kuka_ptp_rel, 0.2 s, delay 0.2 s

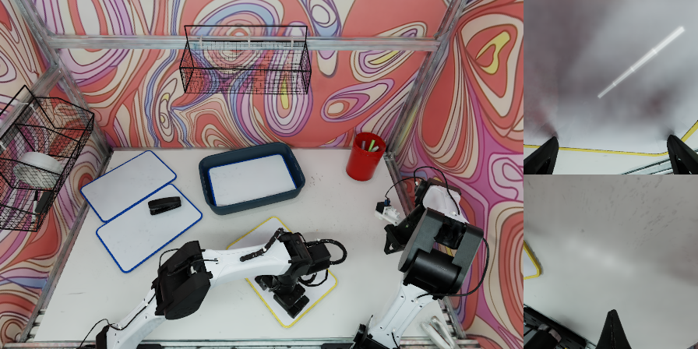R joints -30 107 79 -75 -12 -50, 263 -420 71, -10 29 -95, 29 -90 -31, 0. L joints -70 136 114 -76 3 -24, 139 -99 23, -10 12 -99, -71 -71 -1, 97. Camera -140 -53 883, 65 0 -76, 0 -100 0

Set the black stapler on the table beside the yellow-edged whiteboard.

L: PTP_REL {A1 4.29, A2 -1.89, A3 -0.24, A4 -0.30, A5 0.63, A6 6.38}
L: GRIP(97.4)
